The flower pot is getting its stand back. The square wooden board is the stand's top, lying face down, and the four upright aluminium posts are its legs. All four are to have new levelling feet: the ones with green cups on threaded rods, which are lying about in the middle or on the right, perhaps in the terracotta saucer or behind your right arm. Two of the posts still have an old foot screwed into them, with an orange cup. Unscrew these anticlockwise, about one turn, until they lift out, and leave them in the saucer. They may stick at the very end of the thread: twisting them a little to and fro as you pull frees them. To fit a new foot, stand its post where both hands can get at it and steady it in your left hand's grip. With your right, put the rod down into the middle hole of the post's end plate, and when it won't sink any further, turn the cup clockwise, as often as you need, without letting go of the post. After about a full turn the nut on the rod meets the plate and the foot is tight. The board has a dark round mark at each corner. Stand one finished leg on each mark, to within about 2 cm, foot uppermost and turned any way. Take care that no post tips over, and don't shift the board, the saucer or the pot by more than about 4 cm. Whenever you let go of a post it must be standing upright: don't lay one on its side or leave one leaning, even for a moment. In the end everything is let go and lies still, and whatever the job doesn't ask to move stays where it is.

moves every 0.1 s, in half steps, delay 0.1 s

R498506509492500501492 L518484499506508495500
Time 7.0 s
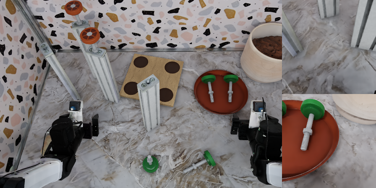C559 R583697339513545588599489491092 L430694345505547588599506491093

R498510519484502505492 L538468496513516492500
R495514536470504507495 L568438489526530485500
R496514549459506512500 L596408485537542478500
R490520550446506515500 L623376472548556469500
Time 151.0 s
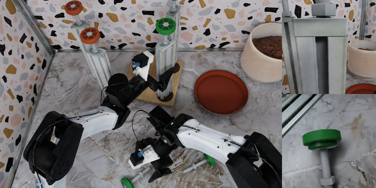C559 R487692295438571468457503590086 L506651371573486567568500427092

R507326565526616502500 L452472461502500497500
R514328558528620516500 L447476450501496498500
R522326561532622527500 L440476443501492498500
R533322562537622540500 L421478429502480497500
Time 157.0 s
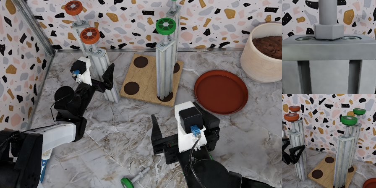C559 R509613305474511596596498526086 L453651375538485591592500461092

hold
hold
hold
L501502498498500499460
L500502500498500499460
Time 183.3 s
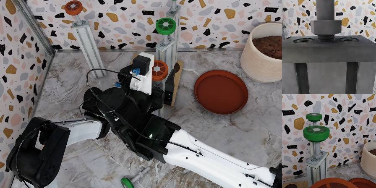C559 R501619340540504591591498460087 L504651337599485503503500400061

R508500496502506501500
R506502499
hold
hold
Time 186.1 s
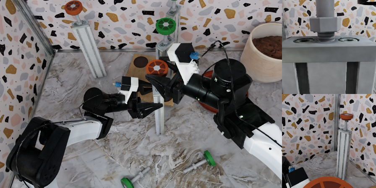C559 R499618339410505544544501590058 L504651337599484503503499400061

R492504444503378500490
R500504447502384501490
R503506462500414500490
R502508477500442500490
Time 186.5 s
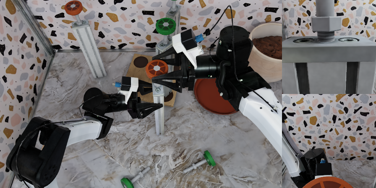C559 R499618337400504492492501600058 L504651337599484503503500400061

R503498480504466501490
R504488485508480503490
R504476485510492503490
R504466485515500506490
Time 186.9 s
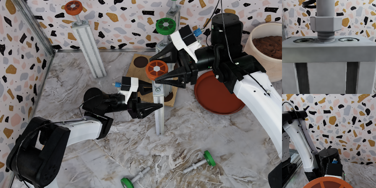C559 R499618336402504481481499598058 L504651337599484503503500400061

R503438492520524513490
R504410498527546520490
R506410509522568517490
R507414520519580514490
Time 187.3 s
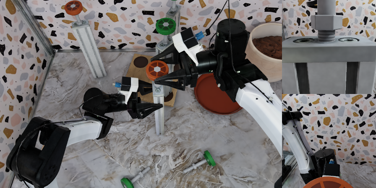C559 R499617336400502495495498600058 L504651337599484503503500400061

R503428512521566508490
R504436505528550503490
R504442485532510504490
R505446466537476508490
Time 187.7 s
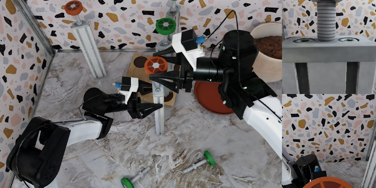C559 R498614337402503518518496598058 L504651337599484503503500400061

R512452461531452508490
R511456458523436510490
R508456473511450506490
R504454485503468502490
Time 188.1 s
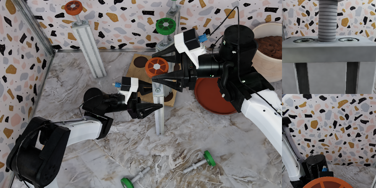C559 R499614335400501496496495600058 L503651337599484502502500400061

R499450494505502496490
R496452505508530493490
R500450513508552499490
R507438520514568505490
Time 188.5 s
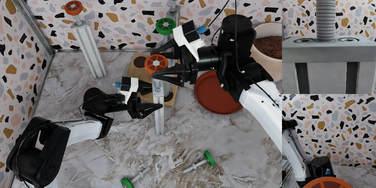C559 R498611337400504500500498600058 L503651337599484502502500400061

R508458513506556502490
R505482506494536501490
R504488505493520500490
R504492501493512500490
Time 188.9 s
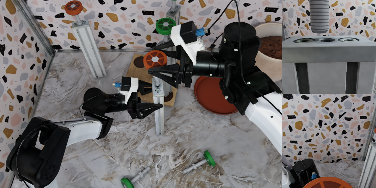C559 R498611338402506521521499598058 L503651337599484502502500400060

R504482495499508502490
R504476491
R503474490505502504490
R504474488505502504490
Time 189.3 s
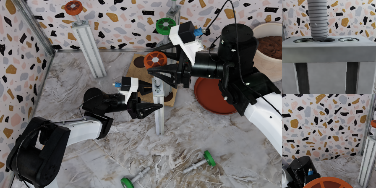C559 R498612339403507524524502597058 L504651337599484502502500400060

R502474487506502502490
R502476487506500502490
R503482490
R501490496
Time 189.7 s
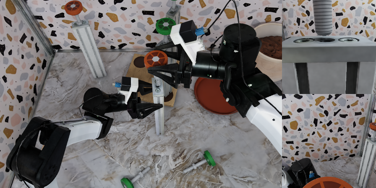C559 R498609338403506525525500597058 L503651337599484502502500400060

R500496500
hold
hold
hold
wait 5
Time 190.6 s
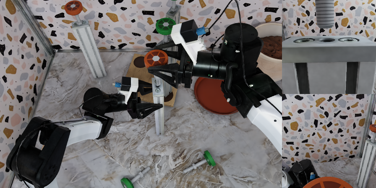C559 R499608338403505525525500597058 L504651337599484502502500400060

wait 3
R503496500499502502490
R507490500497506500490
R528486506488522499490
R548482509481538498490
R590496523459564494490
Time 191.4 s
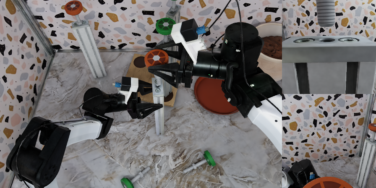C559 R500608338405508529530504595058 L504651337599484502502500400060

R626514535439586492490
R647552550418598493490
R649586559402600494490
R638620563398596496490
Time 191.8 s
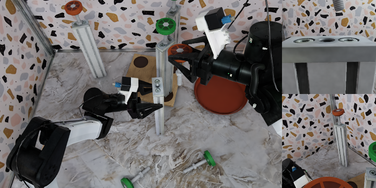C559 R518608343424523561565527571058 L504651337599484502502500400060

R631640563400594497490
R618666563403592500490
R611680563407590501490
R609682554413590500490
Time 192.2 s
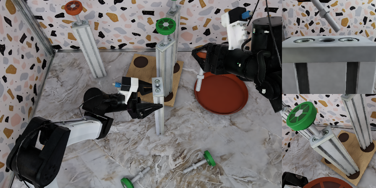C559 R535627353454555569586547519058 L504651337599484502502500400060

R609674551421592499490
R610666543427594498490
R612662537431596496490
R613662529435600497490
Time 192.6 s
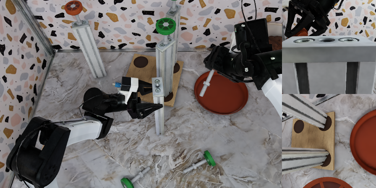C559 R549652362482581556583544464058 L504651337599484502502500400060

R614662525438602496490
R607666517444598495490
R603668512449596494490
R588666506460582493490
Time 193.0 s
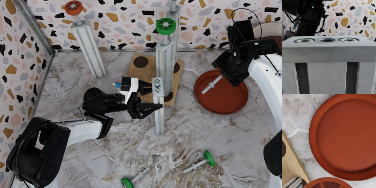C559 R564677370503594535555527421058 L504651337599484502502500400060

R576662502469570492490
R550636500480544493490
R531614506492524494490
R518588499495510494490
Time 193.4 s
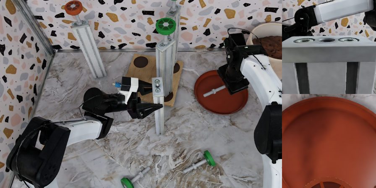C559 R571698372511597521534516407058 L504651336599485502502500400060

R514574491495506494490
R515558484490504493490
R515548476488504493490
R515538476488504493490
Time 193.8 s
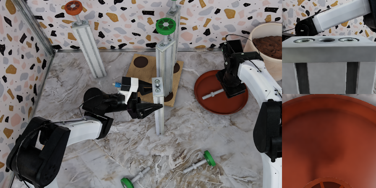C559 R571703373511597522533518407058 L504651336599485502502500400060

R516536475488504493490
R515536474488504493490
R515536474488504493490
R516534475488504493490
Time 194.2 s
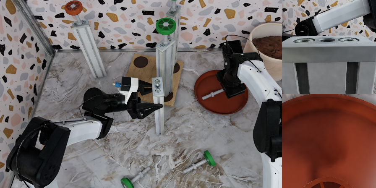C559 R571704373511597522533517407058 L504651336599485502502500400060

R515530476488504493490
R514526478489504494490
R510522483491502496490
R506514485492502497490
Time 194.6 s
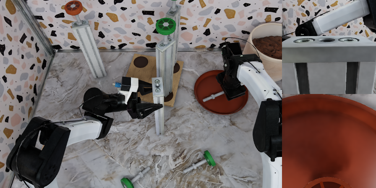C559 R573707371514597519532514406058 L504651336599485502502500400060

R504506491
R501500496
hold
hold
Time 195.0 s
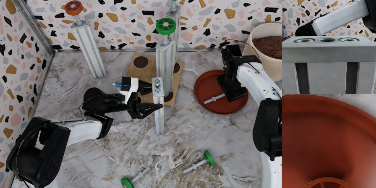C559 R573708370515597517532511406058 L504651336599485502502500400060

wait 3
R498498503
R498498503
R499496504
R499496504
R498498503502500501517
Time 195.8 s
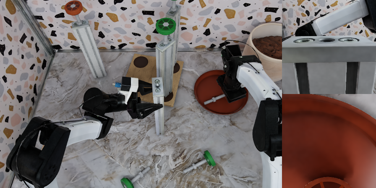C559 R573708369515598516532511406058 L504651336599485502502500400060

R499498502502500501517
R499498502502500501516
hold
hold
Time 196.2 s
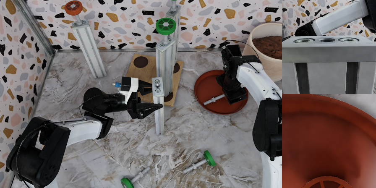C559 R573708369515598516532511406073 L504651336599485502502500400060

hold
R500478497500500500500
R499458494498498499500
R498424479496500499500
R498400463494500498500
R495374429494500498500
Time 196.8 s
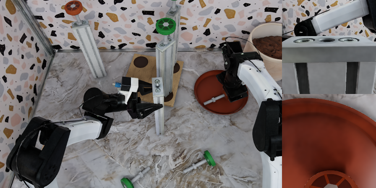C559 R573702369515598515532510406073 L504651336599485502502500400060

R495350404
R495346379498502496500
R491362358496502495500
R485400339492502494500
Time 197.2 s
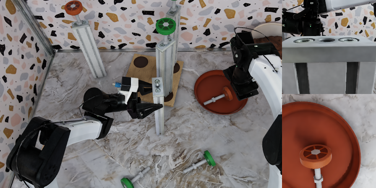C559 R573679356515597518530513406073 L504651336599485502502500400060

R484428331490502493500
R479458334488502493500
R475474344489502494500
R455506366486502495500
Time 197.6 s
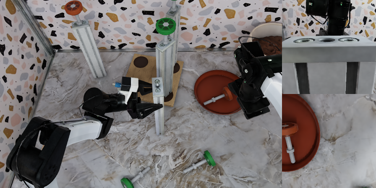C559 R569669332516598515531509405073 L504651336599485502502500400060

R441532386486502495500
R413560413486502495500
R397578428486504495500
R395578437492504497500
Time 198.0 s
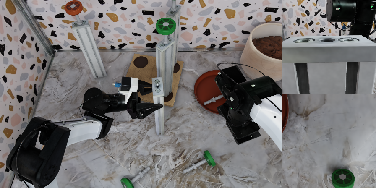C559 R555676316517598508535501406073 L504651336599485502502500400060

R401578436498504499500
R423570435500502500500
R441558439500500500500
R462538454
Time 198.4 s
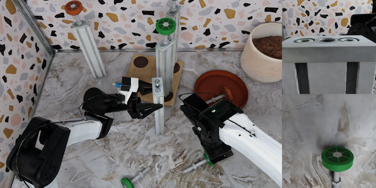C559 R540687306519598507538499408073 L504651336599485502502500400060

R475526464500500500500
R490514473
R500508477498498499500
R504504481
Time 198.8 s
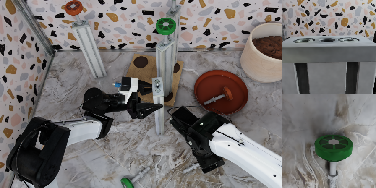C559 R536691303518598508538500408073 L504651336599485502502500400060

R505502484
R505500484
R508500483
R508500483
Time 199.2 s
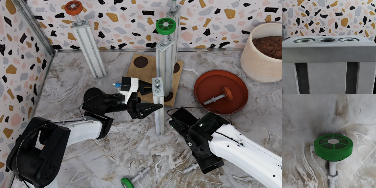C559 R536691302518598508538500408073 L504651336599485502502500400060

R505500486
R504498491
R503500492
R505500494
